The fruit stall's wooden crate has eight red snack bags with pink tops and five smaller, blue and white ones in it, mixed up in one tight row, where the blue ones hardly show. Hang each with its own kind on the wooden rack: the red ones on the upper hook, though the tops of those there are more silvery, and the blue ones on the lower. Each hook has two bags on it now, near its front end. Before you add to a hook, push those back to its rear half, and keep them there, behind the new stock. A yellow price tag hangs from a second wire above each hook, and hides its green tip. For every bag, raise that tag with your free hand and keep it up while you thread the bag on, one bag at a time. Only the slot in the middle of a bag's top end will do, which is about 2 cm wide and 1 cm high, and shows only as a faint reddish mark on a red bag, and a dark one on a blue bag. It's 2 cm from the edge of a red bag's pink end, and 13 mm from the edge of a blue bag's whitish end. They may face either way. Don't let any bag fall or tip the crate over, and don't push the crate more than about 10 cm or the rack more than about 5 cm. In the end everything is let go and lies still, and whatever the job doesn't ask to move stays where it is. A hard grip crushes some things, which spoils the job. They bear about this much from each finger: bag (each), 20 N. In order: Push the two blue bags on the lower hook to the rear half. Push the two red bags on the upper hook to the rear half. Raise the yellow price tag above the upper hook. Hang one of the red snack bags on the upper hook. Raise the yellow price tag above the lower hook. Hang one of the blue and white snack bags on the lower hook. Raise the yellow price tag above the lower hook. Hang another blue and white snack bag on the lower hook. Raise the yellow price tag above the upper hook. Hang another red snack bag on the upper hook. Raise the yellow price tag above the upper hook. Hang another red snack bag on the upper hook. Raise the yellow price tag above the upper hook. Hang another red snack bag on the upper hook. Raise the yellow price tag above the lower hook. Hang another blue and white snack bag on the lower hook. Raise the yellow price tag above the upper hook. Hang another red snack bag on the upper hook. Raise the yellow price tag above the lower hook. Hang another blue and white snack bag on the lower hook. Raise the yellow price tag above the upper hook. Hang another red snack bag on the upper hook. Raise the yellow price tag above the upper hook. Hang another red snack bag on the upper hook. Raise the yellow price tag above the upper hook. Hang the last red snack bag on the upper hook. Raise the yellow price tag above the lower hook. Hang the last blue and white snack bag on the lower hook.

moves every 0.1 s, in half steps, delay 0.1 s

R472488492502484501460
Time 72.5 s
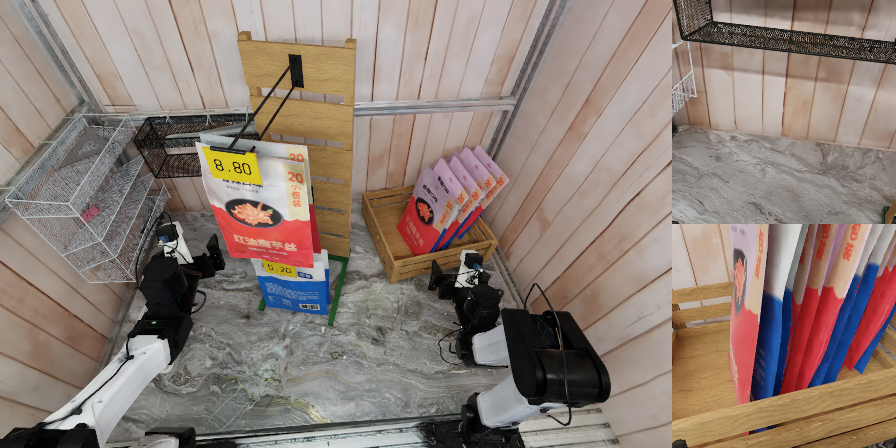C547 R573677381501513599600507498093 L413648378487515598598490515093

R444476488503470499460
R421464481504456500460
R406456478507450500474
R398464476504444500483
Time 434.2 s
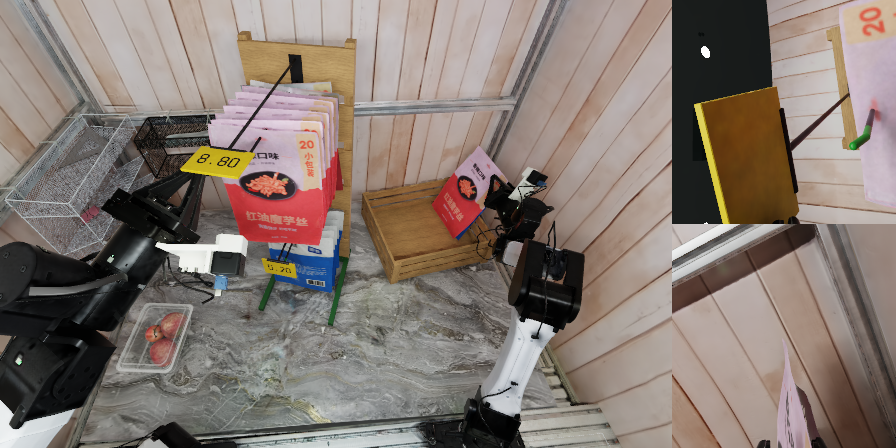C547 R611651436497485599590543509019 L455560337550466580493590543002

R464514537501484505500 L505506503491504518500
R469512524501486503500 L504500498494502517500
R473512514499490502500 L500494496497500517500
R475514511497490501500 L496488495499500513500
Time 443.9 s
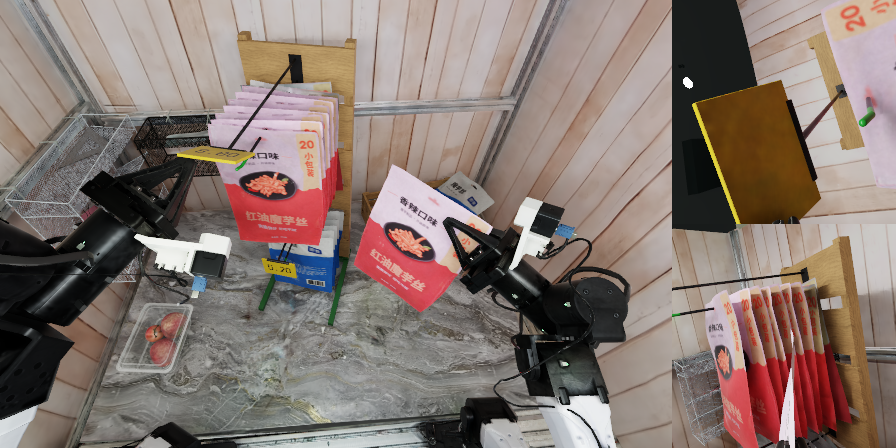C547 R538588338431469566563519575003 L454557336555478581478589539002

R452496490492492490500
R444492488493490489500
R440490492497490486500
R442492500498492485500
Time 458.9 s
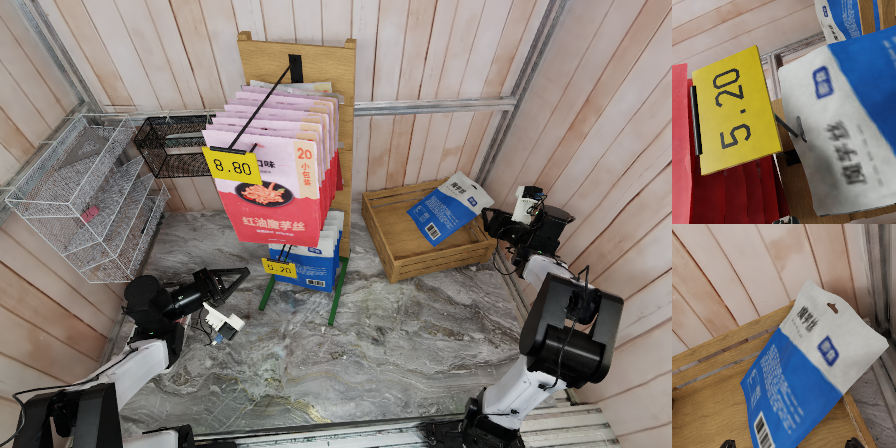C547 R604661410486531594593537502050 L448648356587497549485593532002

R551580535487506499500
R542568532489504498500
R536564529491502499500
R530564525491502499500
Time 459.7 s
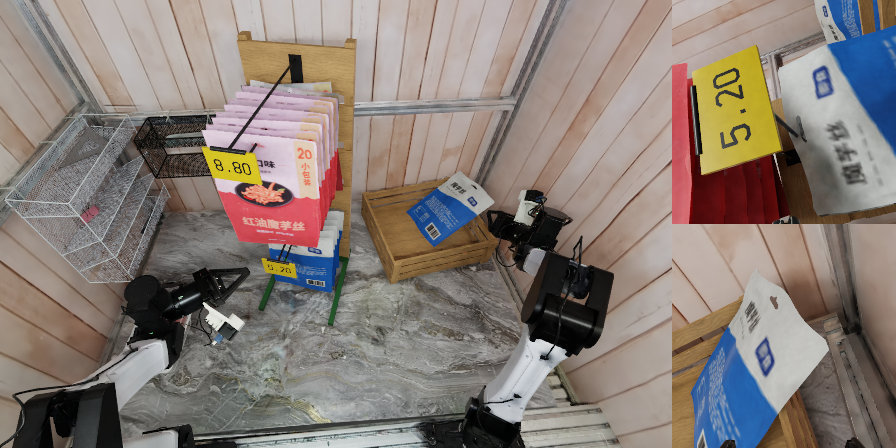C547 R613672419490533594593536497050 L448648356587497549485593532002

R503544518490500501500
R503550518487500502500
R503552518486500503500
R501550514486500503500
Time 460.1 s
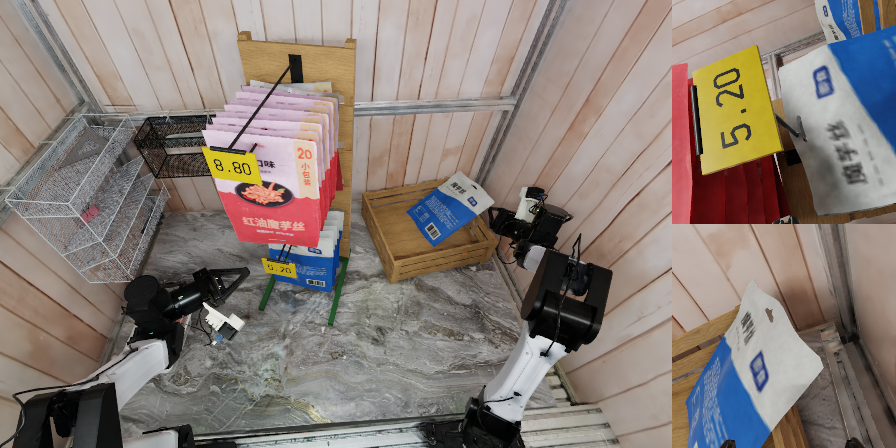C547 R615671422491532594594535497050 L448648356587497549485593532002

R498552508486500503500
R496554502485500505500
R496554502485500505500
R496554502485500505500
R496554502485500505500
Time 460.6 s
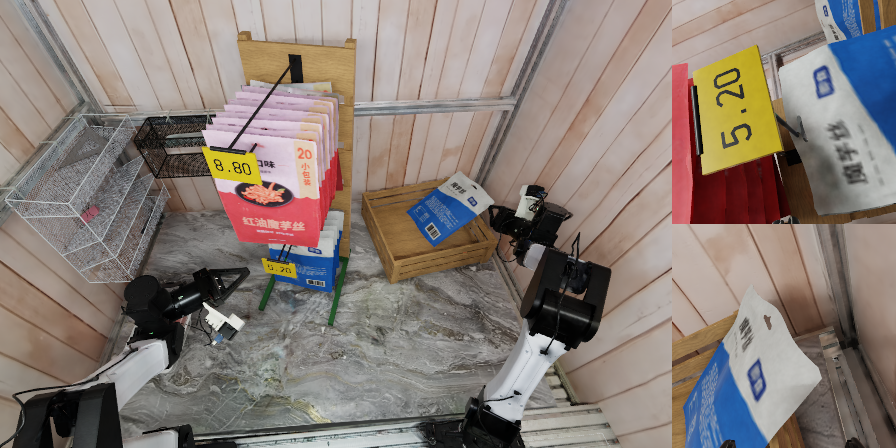C547 R615671423491531595594535497050 L448648356587497549485593532002

R496548500486500503500
R497532498489500503500
R498512499
hold
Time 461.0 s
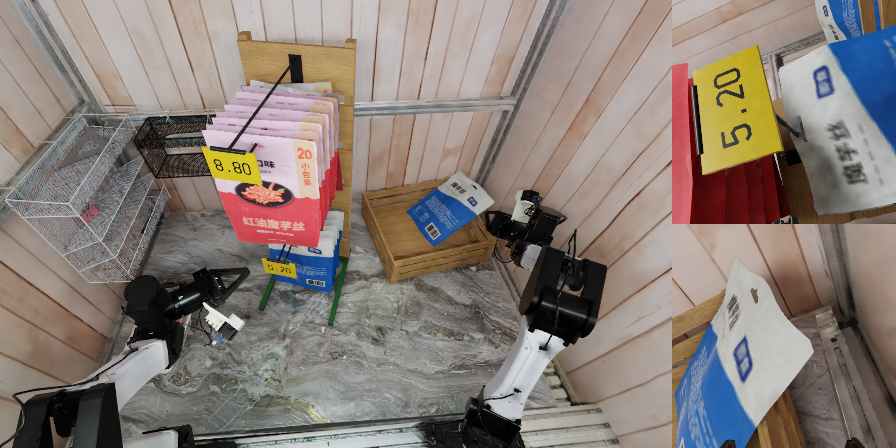C547 R615678423490537592593537495050 L448648356587497549485593532002

hold
hold
hold
hold
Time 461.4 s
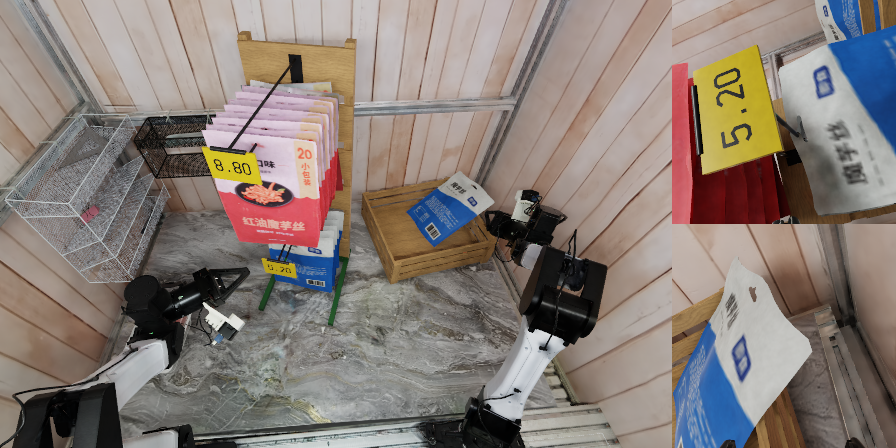C547 R615678423490537592593536495050 L448648356587497549485593532002

hold
R498504511499502506500 L514498511
R497508521497504512500 L529496522
R496512530496506519500 L542496532
R495514532496508523500 L549504539
R498516531495508525500 L543512542494496499500
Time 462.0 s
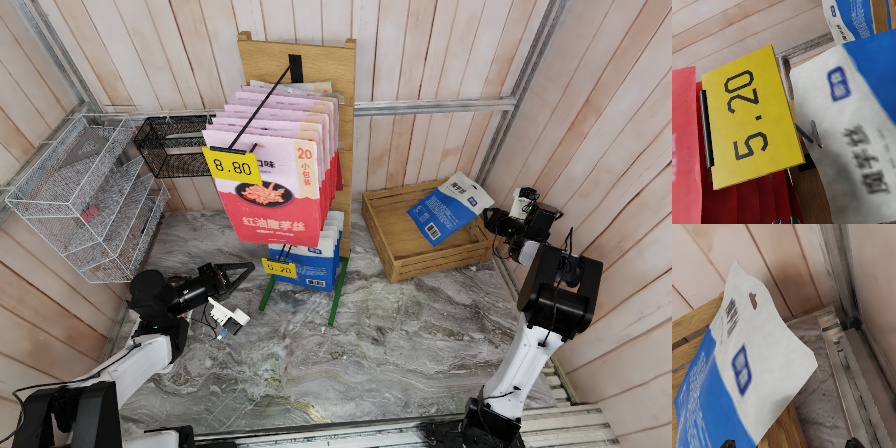C547 R614679427490537592592539494050 L452645358588496548485593535002

R498514531495510525500 L541514541496494500500
R496510530495508520500 L536514538495494501500
R493506531495506516500 L536512533497494501500
R490504532497504510500 L517510506497494501500
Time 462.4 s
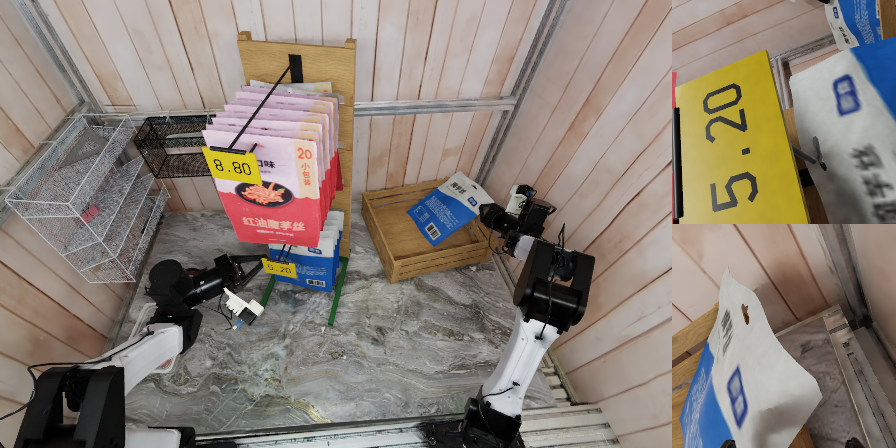C547 R613680432489538592588547491050 L459645363588496548486593534002

R490504532498504508500 L502514480497494501500
R491506530499504506500 L492512458
R492506528497504505500 L491508445
R490496520501502505495 L491500445
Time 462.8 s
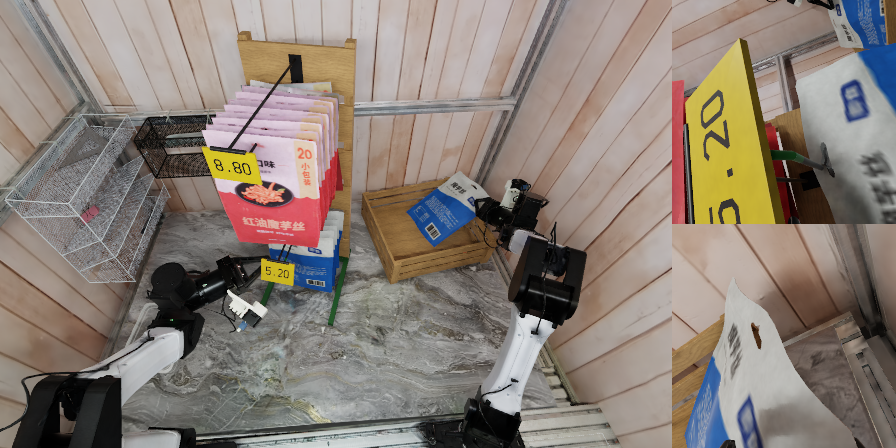C547 R611680438489538592587548491050 L460643360587495549486593535002

R488486509506502506495 L490500450
R486478501511500504500 L493506461493496500500
R482468499517500503500 L495512469493494500500
R477462496521498503489 L498516480493488500500
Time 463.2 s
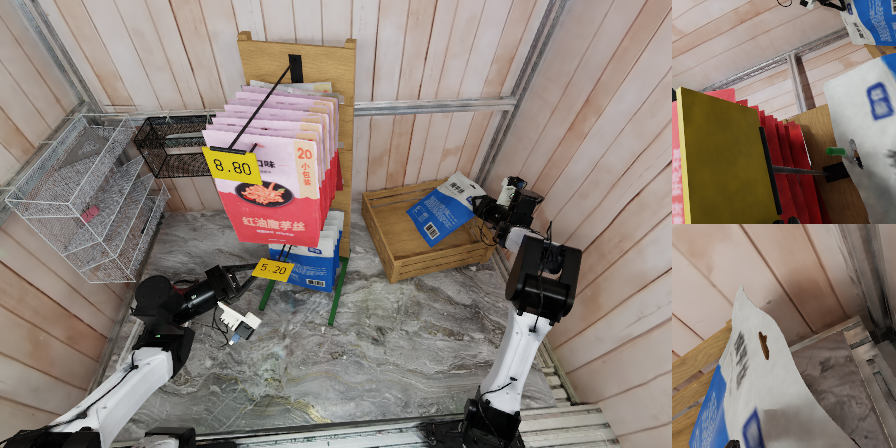C547 R610680440488537592587549492046 L458639352586493550486592538002

R471450494524496503489 L498514487495484501500
R466430494532494501494 L499514495496480502500
R460412492538492499500 L499516497496478502500
R452406490541490501500 L499520502496476502500
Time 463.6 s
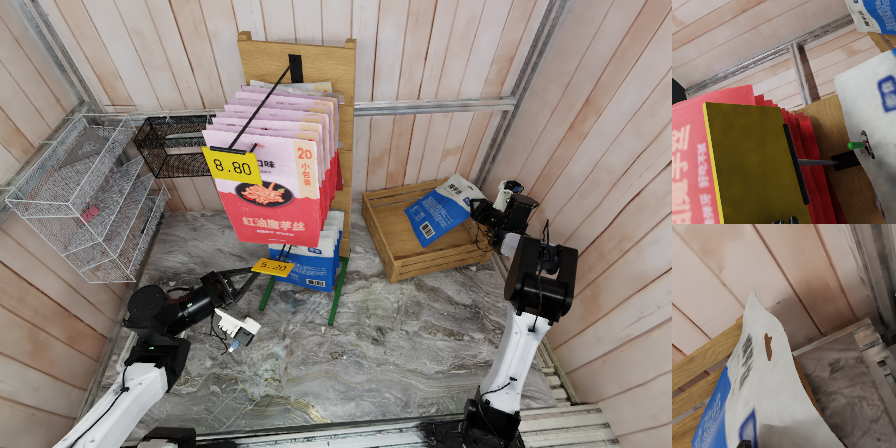C547 R607680439488531594587549495036 L457636349583491556484591538002

R443402489541488501500 L497522505498474503500
R443402487541486501486 L496520507498474503500
R440404483539486500486 L496520507500474504500
R446404482538486499492 L496518507500474504500
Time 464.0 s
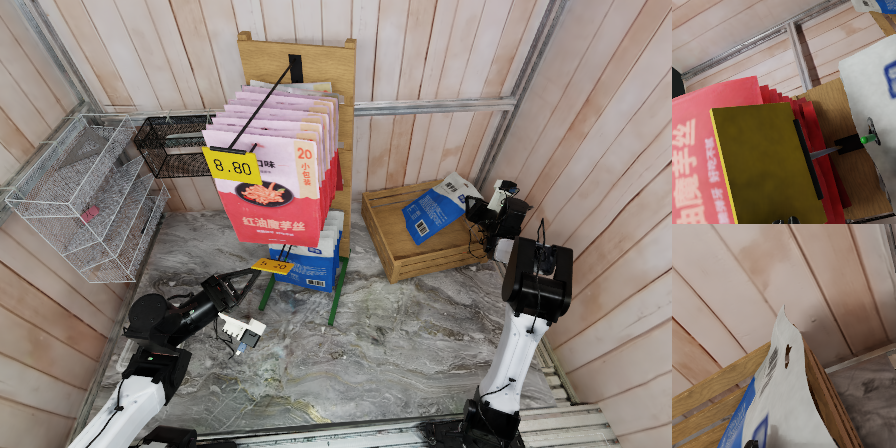C547 R600675439484518597587549505026 L458634348577490563480590539002

R450406482536488498500 L495522509499476506500
R459410483533490499500 L493522508497478505500
R473422484526494499500 L492526509496482507500
R476428481523494500500 L495530509494488506500
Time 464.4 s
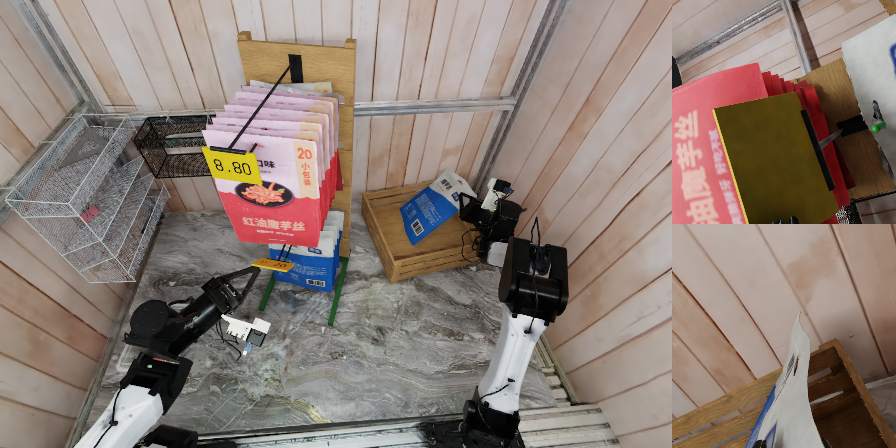C547 R594671438480508598587548513022 L457632348571488570477589539002

R479432480521494501500 L498530508494492506500
R477434479521494501500 L501530505495496504500
R476434481521494501500 L502528504495498504500
R475434480519494500500 L503522502
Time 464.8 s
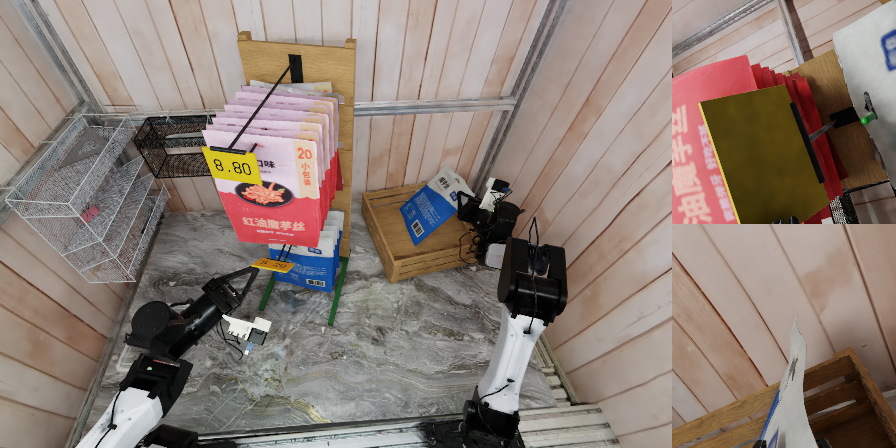C547 R592668437479503598587547517022 L457635348568490573474589536002

R476436481518494501500 L501512503
R481440481516496500500 L502506501
R486444485513496501500 L502504501
R490450485513496501500
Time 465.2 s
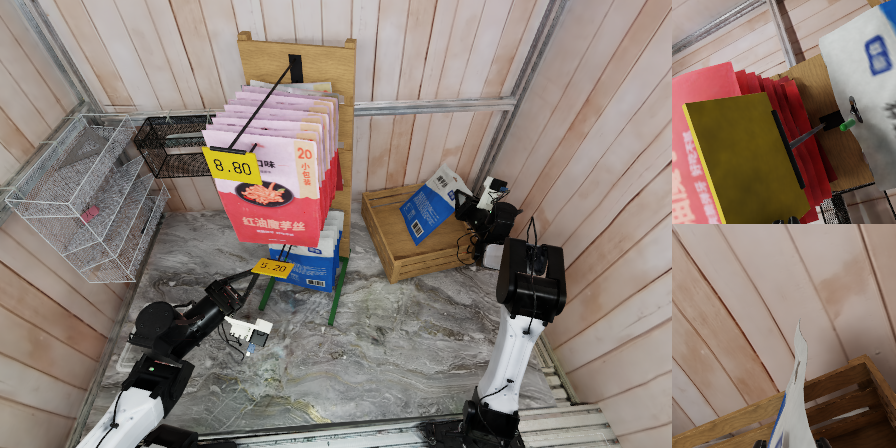C547 R590666437478501597587546519022 L457636349568492573473589535002

R493452484511498502500
R493452484511498502500 L501496498
R493454484511498502500 L501496498
R496456488511498502500 L501496498
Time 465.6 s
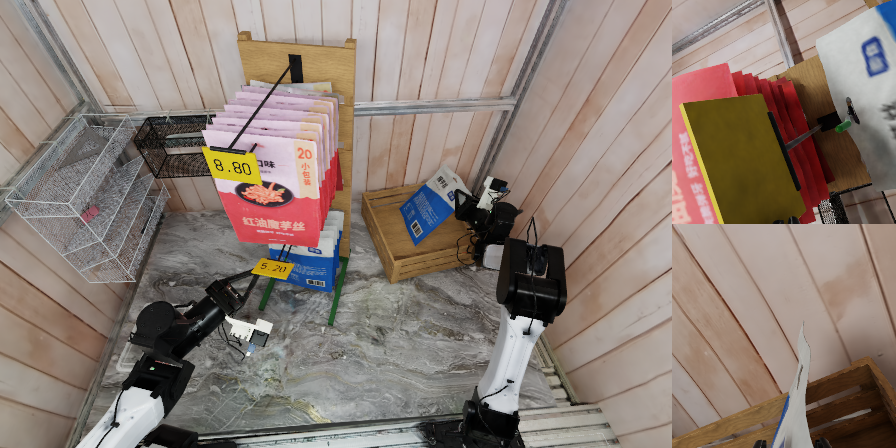C547 R589665436478500597587546520022 L457637349568492573473590535002

R495470492509498501500 L501496498
R498490496 L501496498
R498506499
R500510500
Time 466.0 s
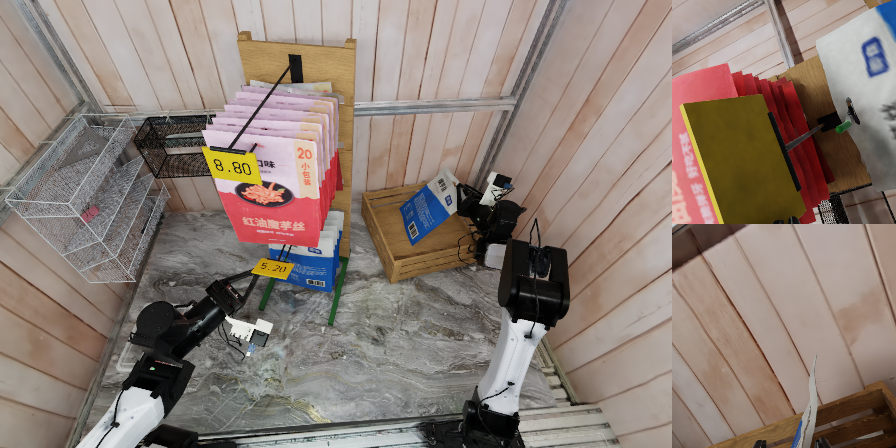C547 R589659435477494597586545523022 L457637349568492573473590535002

R500510500
R500510500
R500508500
R502506501
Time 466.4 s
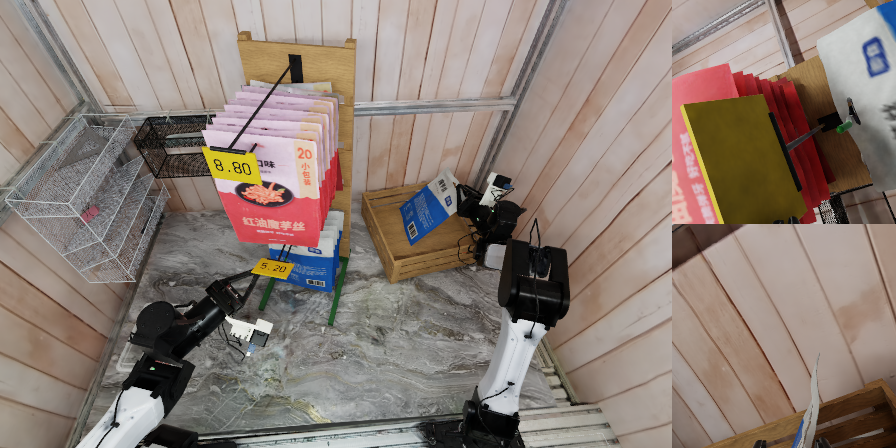C547 R589659435477494597586545523022 L457636349568492573473589535002

R501506503
R502506501
R502506501
R501506503
R502506501
R502506501
R502506501
R502506501
R502504501
R502504501
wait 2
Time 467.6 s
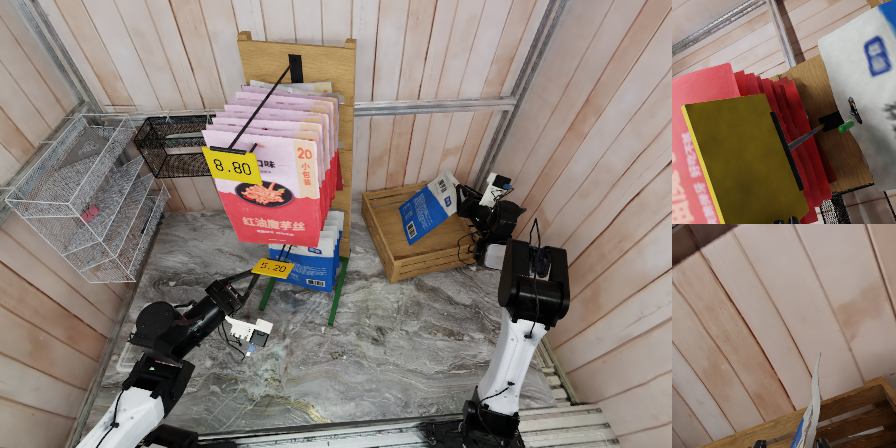C547 R589659435477495597586545523022 L457636349568492573473589536002

hold
R493506500497498501500
R487512499
R479514499496496500500
R472514500497494501500
R465516500496494500500
R461516500497492501500
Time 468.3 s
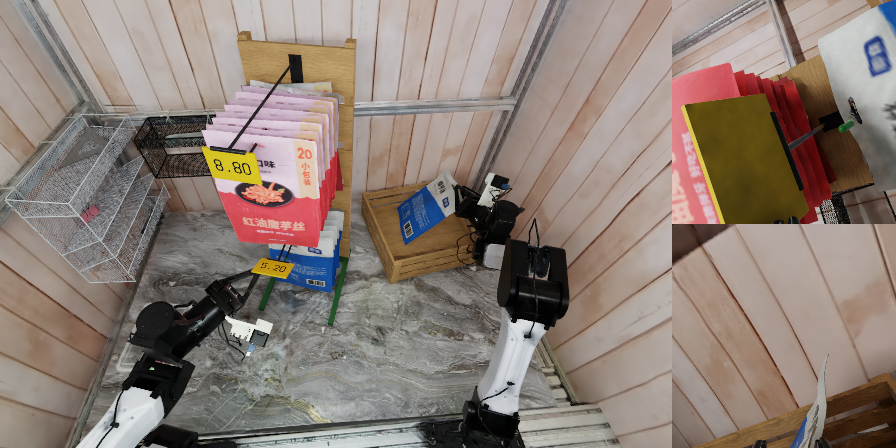C547 R587660435475496597586546524022 L457636349568492573473589536002

R462516498497492501500
R462516498496492500500
R459520499495492501500
R456522499493492500500
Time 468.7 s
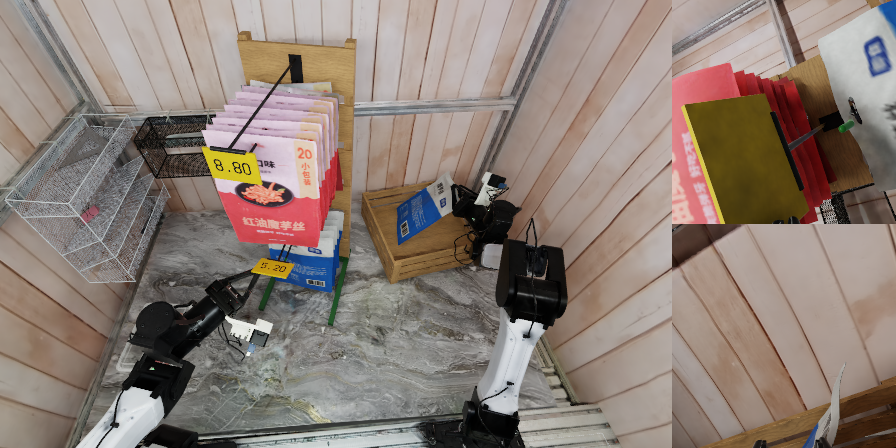C547 R585659435474494596586545526022 L457636349568492573473589536002

R453524500492492502500
R452528499490490501500
R454530498490490501500
R459534499487492502500
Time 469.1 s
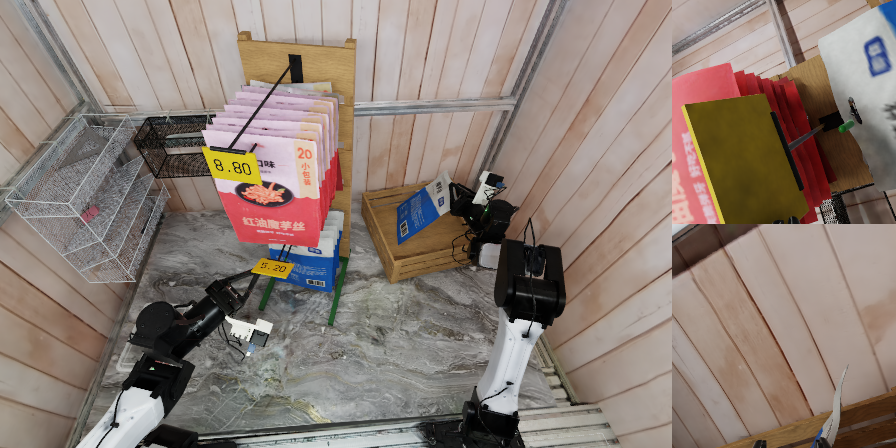C547 R583658436473492596586544527022 L457636349568492573473589535002

R462536498487492502500
R466536498487492502500
R466538498486492503500
R466538498486492503500
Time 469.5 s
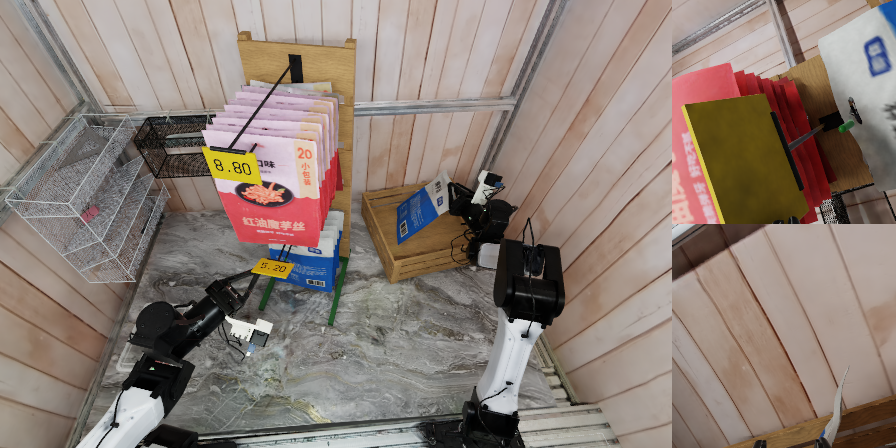C547 R582657436473492596585544528022 L457636349568492573473589535002

R469538498486492503500
R475538499485494502500
R479540499485494502500
R482542499485494502500
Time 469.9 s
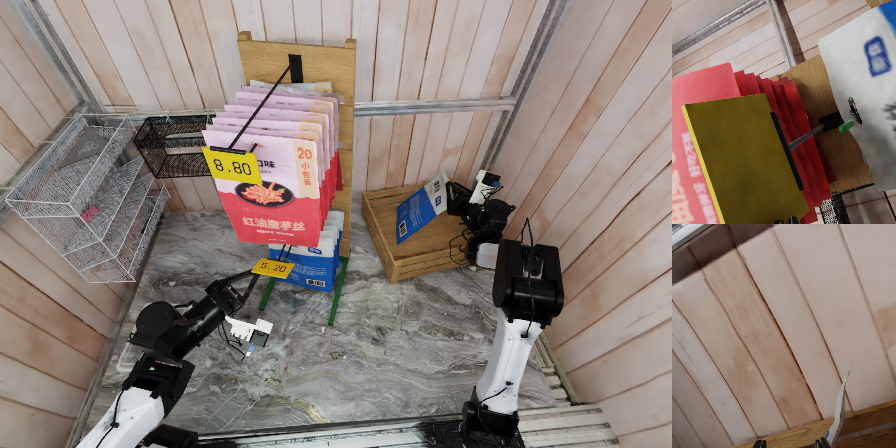C547 R580657436472491596585543529022 L457636349568492573473589535002

R482542499485494502500
R482542499485496502500
R482542499485494502500 L500500500500510500500
R482542499485494502500 L502500501500518500500
R482540499485494502500 L503500502500526500500
R482542499485494502500 L503494502503530499500
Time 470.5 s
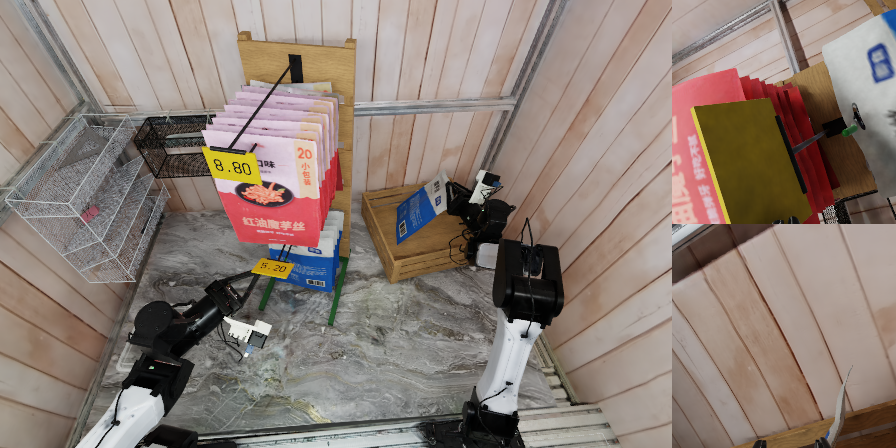C547 R580657436472491596585543529022 L457636348571491570475590537002

R482542499485494502500 L505490499504534500500
R482542499485494502500 L508488495504536500500
R482542499485494502500 L509482489507538500500
R482542499485494502500 L509482489505538499500
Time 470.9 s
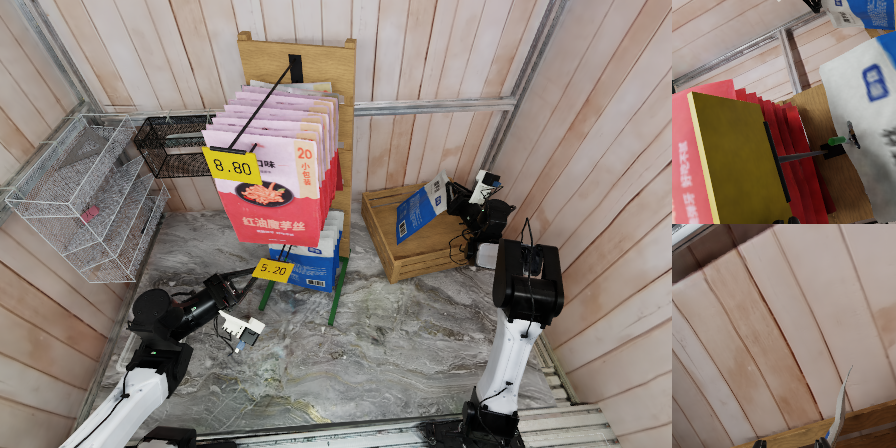C547 R580657436472491596585543529022 L457638350580492559480590538002

R482540499485494502500 L506490490504528500500
R482542499485494502500 L503492490504518500500
R482542499485494502500 L501492494503510499500
R482542499485494502500 L498496499
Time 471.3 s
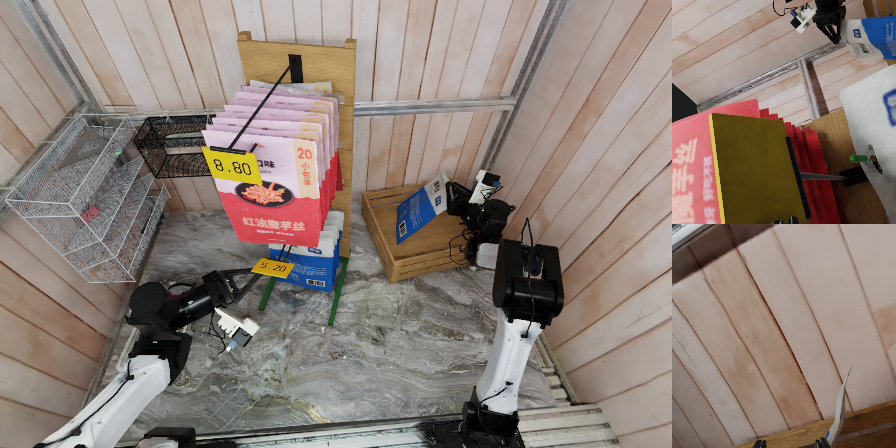C547 R580657436472491596585543529022 L459636349588491547487589543002

R482542499485494502500 L495500504
R482542499485494502500 L493502508
R482542499485494502500 L495502509
R482542499485494502500 L496502507
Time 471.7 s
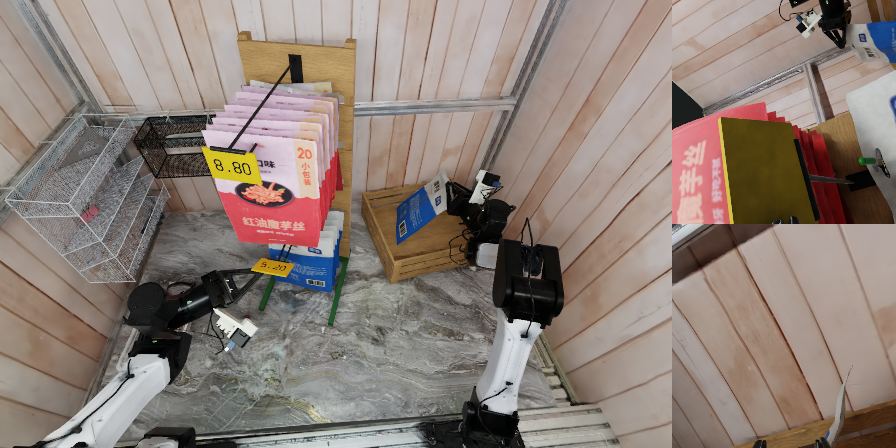C547 R580657436472491596585543529022 L458636348589490545488589543002

R482540499485494502500
R482542499485494502500
R482542499485494502500
R482542499485494502500
R482540499484502507500
R482540499482508510500
R484538500483514513500
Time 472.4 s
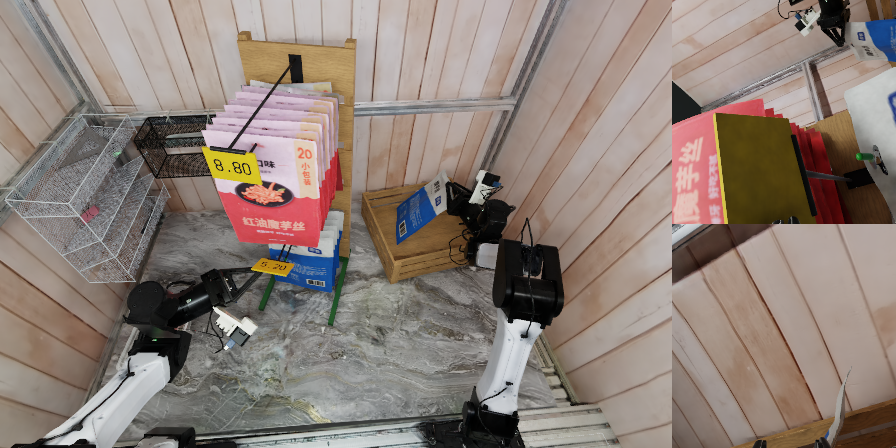C547 R580657435473491596586544528022 L458636349588490546488589543002

R485536502482518515500
R489536503483520518500
R497536501483522518500
R500534500483524518500
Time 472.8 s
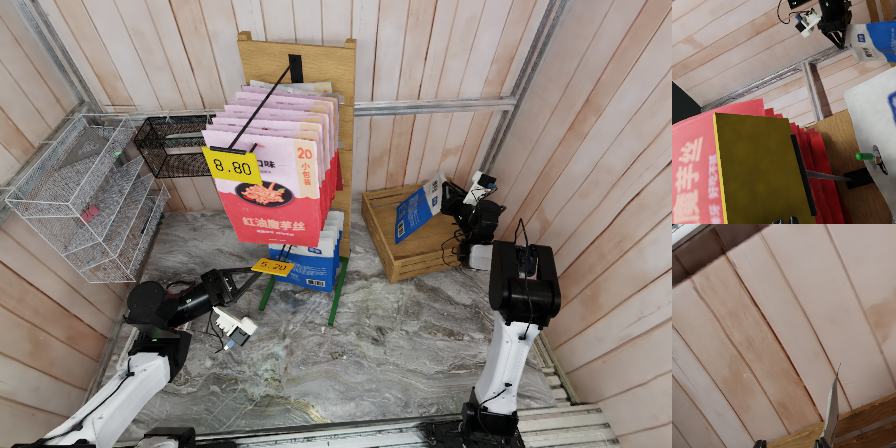C547 R577658435481494598585549520022 L458636349588490546488589543002

R516508500492528514500
R531478500504530509500
R531462495510530506500
R528456496512524503500
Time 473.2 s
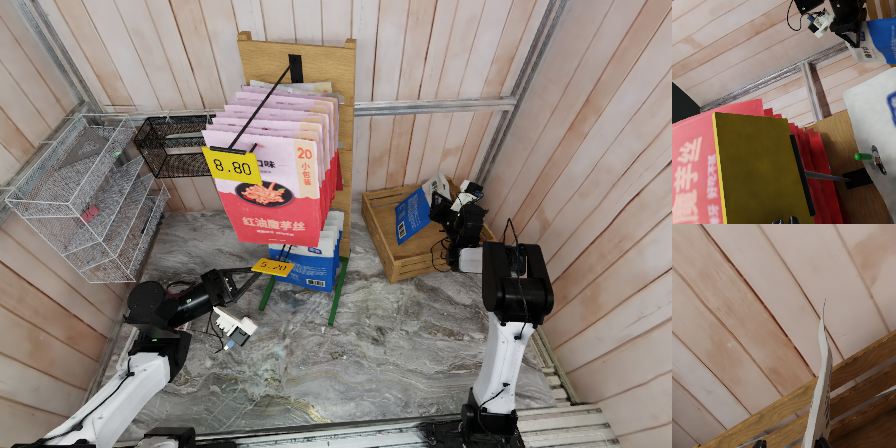C547 R573667435487505599582556508022 L458636349588490546488590543002

R520448493515520502500
R517440494516518500500
R519440492518518501500
R519438495518516501500
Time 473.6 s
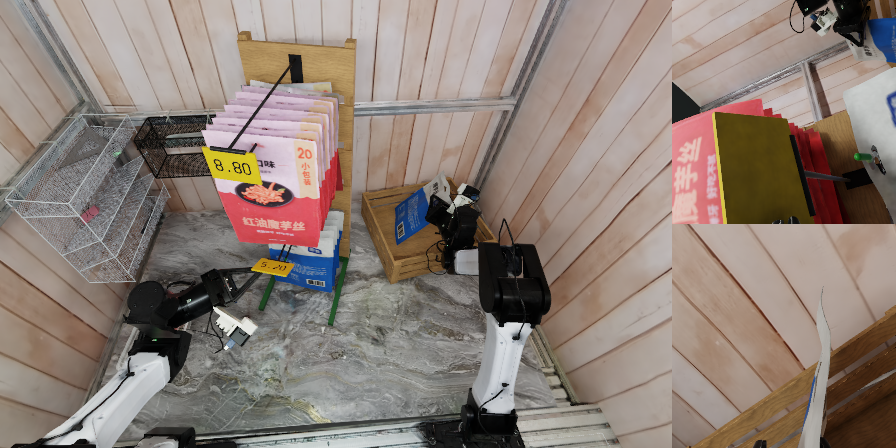C547 R572669434492507599582556503022 L458636349588490546488590543002

R525438497519514500500
R530438497519512500500
R530436497519512500500
R529436499519510500500
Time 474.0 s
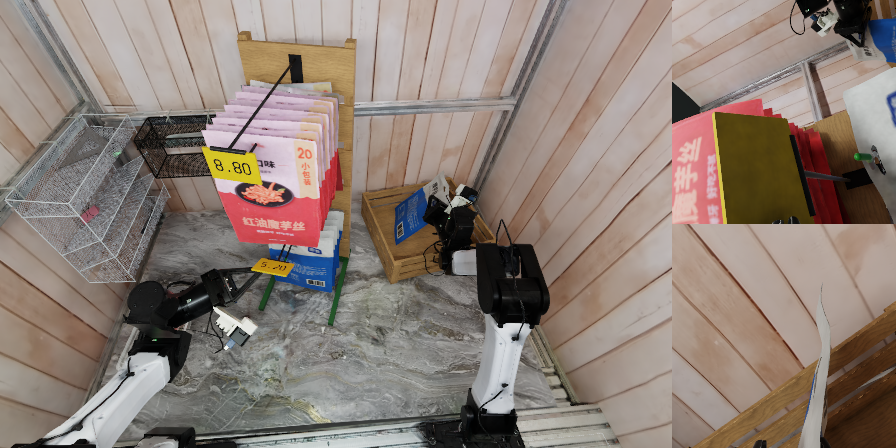C547 R571670434494507600582557501022 L458636349588490546488590543002

R529436499519510500500
R524440498519508500500
R519454500516506500500
R513472501509504501500
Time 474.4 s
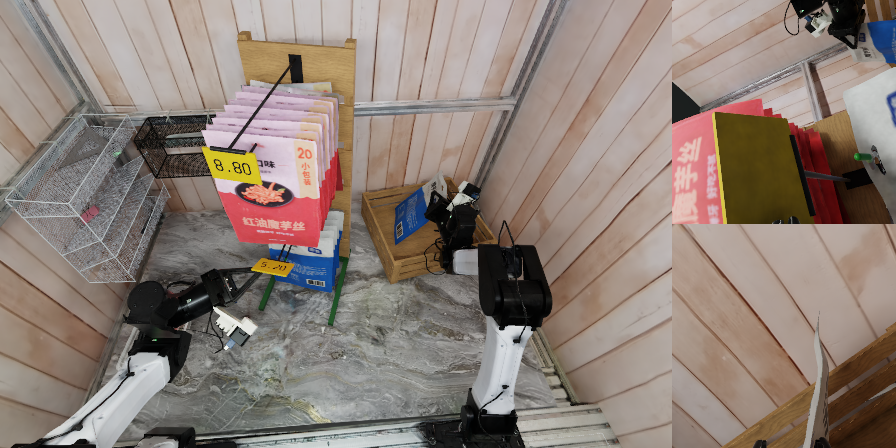C547 R572664434496502600583556502022 L458636349588490546488590543002

R511490502
R506496501
hold
hold
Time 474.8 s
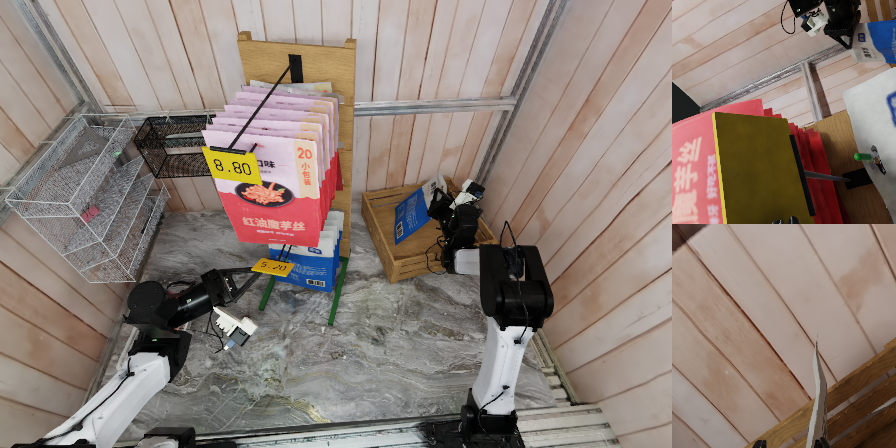C547 R573662434498499600583556502022 L458636349588490546488590543002

hold
hold
hold
hold
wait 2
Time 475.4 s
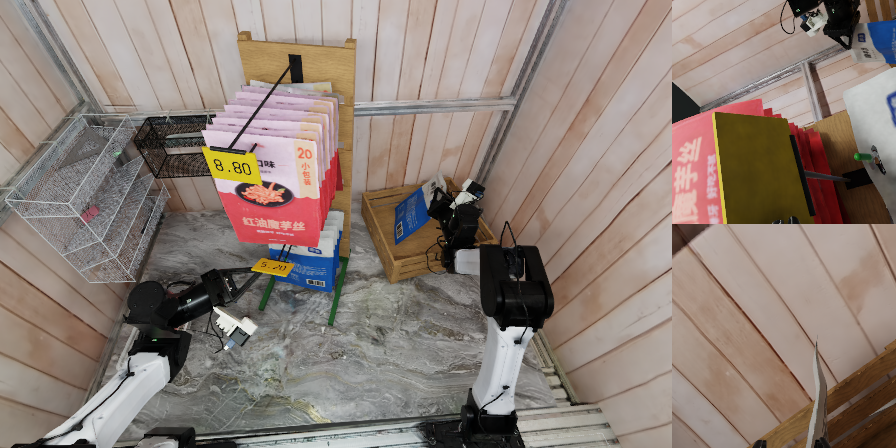C547 R573661434498499600583556502022 L458636349588490546488590543002

hold
R499504502
R497504501
R497504501
R495504490501502498500
R491502480502504497500
R490500473503506495500
